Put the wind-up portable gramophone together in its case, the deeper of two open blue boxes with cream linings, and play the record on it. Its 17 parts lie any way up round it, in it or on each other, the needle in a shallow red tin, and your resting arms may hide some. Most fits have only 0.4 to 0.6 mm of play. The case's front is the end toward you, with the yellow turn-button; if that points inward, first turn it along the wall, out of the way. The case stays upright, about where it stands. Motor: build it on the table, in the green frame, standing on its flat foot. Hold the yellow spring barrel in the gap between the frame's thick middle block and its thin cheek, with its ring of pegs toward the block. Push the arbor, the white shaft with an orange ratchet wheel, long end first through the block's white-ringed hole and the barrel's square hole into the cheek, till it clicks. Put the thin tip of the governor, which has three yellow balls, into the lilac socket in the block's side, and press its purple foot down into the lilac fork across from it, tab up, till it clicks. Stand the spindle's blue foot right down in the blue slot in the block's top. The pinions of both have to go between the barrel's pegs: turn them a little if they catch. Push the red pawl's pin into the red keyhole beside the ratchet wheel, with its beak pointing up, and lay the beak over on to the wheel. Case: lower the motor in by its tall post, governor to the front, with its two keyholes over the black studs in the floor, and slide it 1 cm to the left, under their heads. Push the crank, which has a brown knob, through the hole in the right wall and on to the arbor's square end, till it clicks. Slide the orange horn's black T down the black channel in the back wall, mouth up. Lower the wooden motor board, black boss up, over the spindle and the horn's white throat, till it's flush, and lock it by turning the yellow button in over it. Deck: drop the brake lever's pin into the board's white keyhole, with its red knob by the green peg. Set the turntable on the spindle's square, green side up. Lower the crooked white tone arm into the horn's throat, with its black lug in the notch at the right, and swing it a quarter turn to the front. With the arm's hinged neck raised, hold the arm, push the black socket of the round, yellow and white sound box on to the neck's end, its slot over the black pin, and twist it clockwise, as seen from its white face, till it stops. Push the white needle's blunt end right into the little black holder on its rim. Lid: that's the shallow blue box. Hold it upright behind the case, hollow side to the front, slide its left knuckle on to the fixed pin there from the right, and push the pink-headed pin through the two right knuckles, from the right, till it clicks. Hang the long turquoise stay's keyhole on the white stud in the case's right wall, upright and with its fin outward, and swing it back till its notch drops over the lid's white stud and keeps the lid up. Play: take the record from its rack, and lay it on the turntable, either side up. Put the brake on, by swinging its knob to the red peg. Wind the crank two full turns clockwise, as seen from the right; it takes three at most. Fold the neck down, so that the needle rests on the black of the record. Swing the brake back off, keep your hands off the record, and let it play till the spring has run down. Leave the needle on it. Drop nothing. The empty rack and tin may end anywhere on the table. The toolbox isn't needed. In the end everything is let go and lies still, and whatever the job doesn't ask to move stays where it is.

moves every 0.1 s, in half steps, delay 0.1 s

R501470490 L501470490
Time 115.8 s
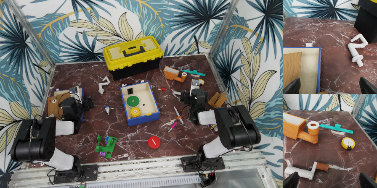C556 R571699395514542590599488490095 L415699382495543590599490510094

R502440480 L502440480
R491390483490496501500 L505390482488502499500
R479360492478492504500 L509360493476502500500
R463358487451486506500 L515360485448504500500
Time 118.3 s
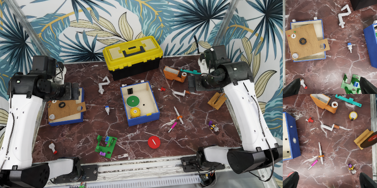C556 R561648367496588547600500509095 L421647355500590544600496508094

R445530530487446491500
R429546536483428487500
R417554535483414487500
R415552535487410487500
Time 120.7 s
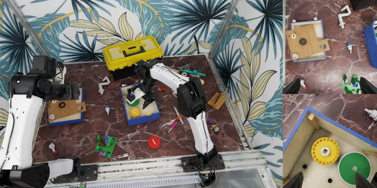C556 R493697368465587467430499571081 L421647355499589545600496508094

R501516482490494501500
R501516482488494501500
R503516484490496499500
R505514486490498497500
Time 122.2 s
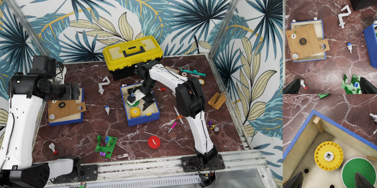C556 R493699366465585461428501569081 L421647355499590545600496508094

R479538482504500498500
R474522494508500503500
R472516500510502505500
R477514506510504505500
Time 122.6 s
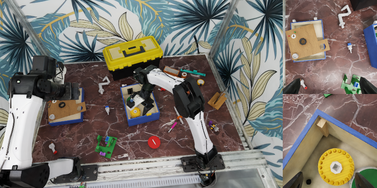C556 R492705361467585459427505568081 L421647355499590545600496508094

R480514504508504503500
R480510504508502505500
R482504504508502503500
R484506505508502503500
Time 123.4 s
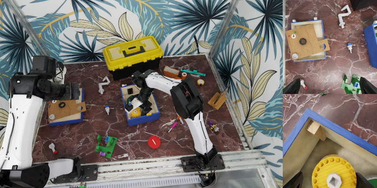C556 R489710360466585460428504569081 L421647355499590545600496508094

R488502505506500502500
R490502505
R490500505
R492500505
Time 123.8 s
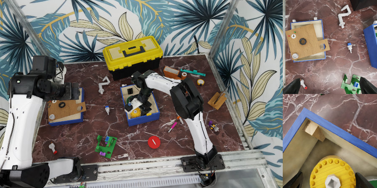C556 R489710360466585461428503569081 L421647355499590545600496508094

R492500505
R492500505
R496498506
R498498504
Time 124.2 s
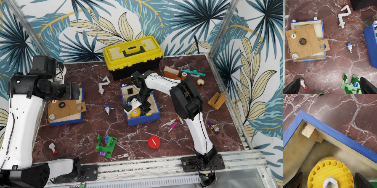C556 R488710360465585461428502569081 L421647355499590545600496508094

hold
hold
hold
R502498502500500498479
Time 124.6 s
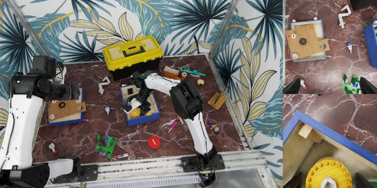C556 R488710360465586462428501569081 L421647355499590545600496508094

R502498500500500500479
R500498500500500500489
hold
hold
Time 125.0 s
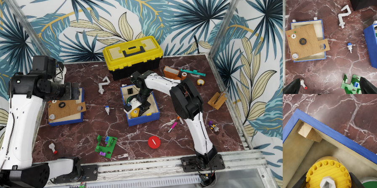C556 R488711361465586462428501569060 L421647355499590545600496508094

hold
R500498500500500500460
R500498500500500500460
R500498500500500500460
R500498500500500500460
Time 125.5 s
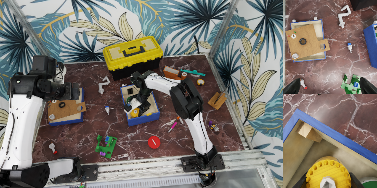C556 R488711361465586462428501569060 L421647355499590545600496508094

R500498500500500500460
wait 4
R500480500
R500462500
R492440527518514496490
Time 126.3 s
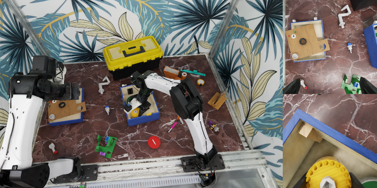C556 R488710360466586462428502569060 L421647355499590545600496508094

R486422553537526493490
R479408579555542495490
R472396600566554500490
R466388614569564510490
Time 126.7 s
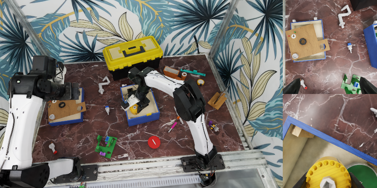C556 R487703366468592478436496577060 L421647355499590545600496508094

R466384620571570516490
R470374616568574524490
R473362612566576532490
R480348601563576539490
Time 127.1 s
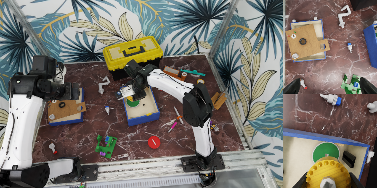C556 R483689379466592517461469587060 L421647355499590545600496508094

R486340595562576547490
R493330584560574555490
R500322576557572561490
R503318562554570569490
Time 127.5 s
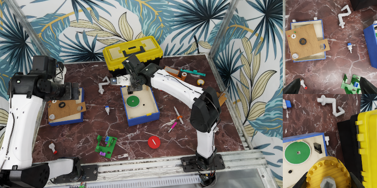C556 R481671389464578551496444583060 L421647355499590545600496508094

R506316553552568577490
R497332532545564584490
R488344519541558592490
R468372499534550599490
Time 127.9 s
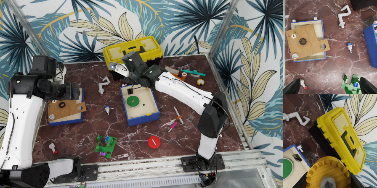C556 R480652394464557574535434567060 L421647355499590545600496508094

R453394484529542607490
R439420465523532612490
R434432452516524618490
R441434439512518623490
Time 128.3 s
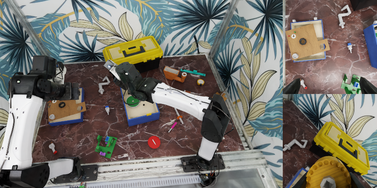C556 R471649387460538583566449555060 L421647355499590545600496508094

R447428433507516627490
R473416460509514603490
R495404488509514579490
R511404511511514557490
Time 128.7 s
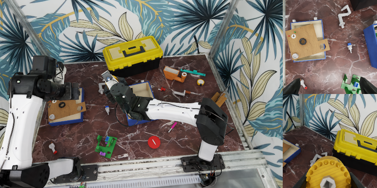C556 R461652375450523584582479554060 L421647355499590545600496508094

R519418516510514543490
R519430516511510533490
R517434513512510529490
R515440511510508525490
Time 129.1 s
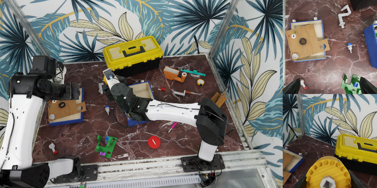C556 R461648376451517586585488551060 L421647355499590545600496508094

R513450509508506521490
R507466507507504515490
R502482504505500508490
hold
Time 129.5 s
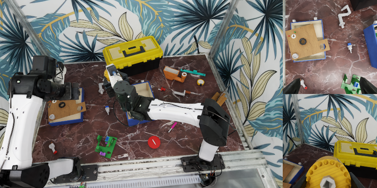C556 R463640377453508588588495548060 L421647355499590545600496508094

R496506500
R496506498
R496506498
R496506498
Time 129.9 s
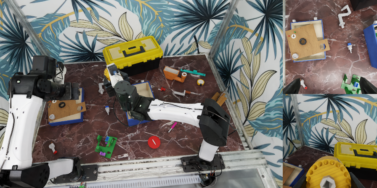C556 R463640377453507588588496547060 L421647355499590545600496508094

R496506498
R496504498
R498504500
R498504500
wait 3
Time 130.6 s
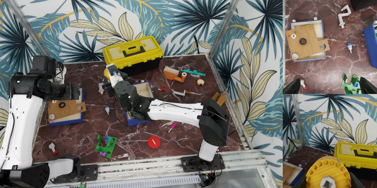C556 R463640377452507588588495548060 L421647355499590545600496508094

R489512467494498526490
R479522434488494551490
R480528408482490575490
R479512392478488591490
R497494397476490600490
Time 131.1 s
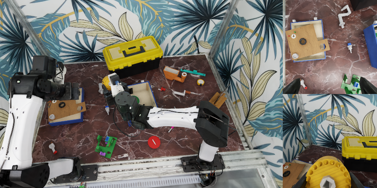C556 R461648368447505585585512552060 L421647355499590545600496508094

R510484403473490606490
R518482425476494592490
R519478443480494577490
R514474471485498555490
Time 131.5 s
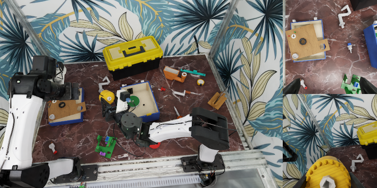C556 R462650352443492582569549553060 L421647355499590545600496508094

R509482487489500535490
R502490494492500519490 L514504497495498488500
R499498494495500512490 L531510495490496473500
R497502492498500506490 L555512491482492452500
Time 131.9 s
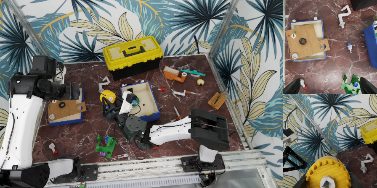C556 R464647351445486582560562551060 L421647355501590544599495509094

R497504492 L571514486475488436500
R497506494 L582504483470486427480
R494508496 L582494481466482423480
R496510500 L582486481464480421490
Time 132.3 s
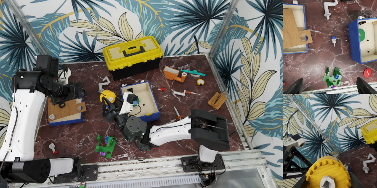C556 R464646350446484583558565550060 L430650354523591534594470516080

R496510500 L582484479462478421500
R496510500 L578484478460478420500
R496506500 L576482478458478420500
R498504500 L570486480454478420500
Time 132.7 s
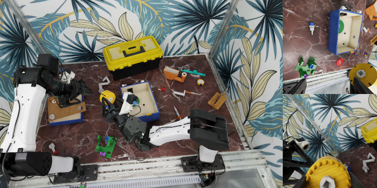C556 R464647350446485583558565550059 L440649352552582524576443532075

L568486484451478420500
L559480489451478420500
L553472492451476420500
L540470497459480432500
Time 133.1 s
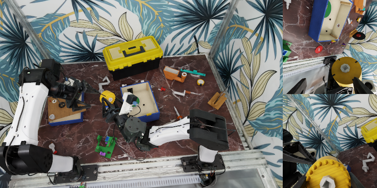C556 R464647350446485583558564550059 L448650350575564514549431553075

L530468500467484443500
L520472502479490460500
L512480501486494473500
L506486500489496483500
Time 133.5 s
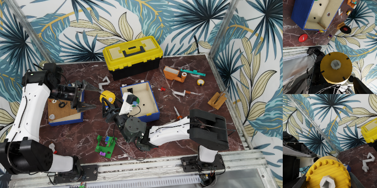C556 R464647350446485583558564550059 L452648350587548513529430565075

L502488500491496487500
L502492500493496489500
L502492500493498489500
L500494500495498492500
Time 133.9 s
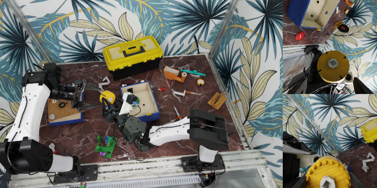C556 R464647350446485583558564550059 L453647350588545513526430566075

L500496500495498494500
hold
L500498496
hold
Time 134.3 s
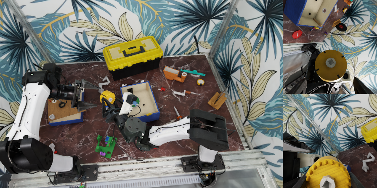C556 R464647350446485583558564550059 L453646350590542513523430568075

hold
hold
hold
hold
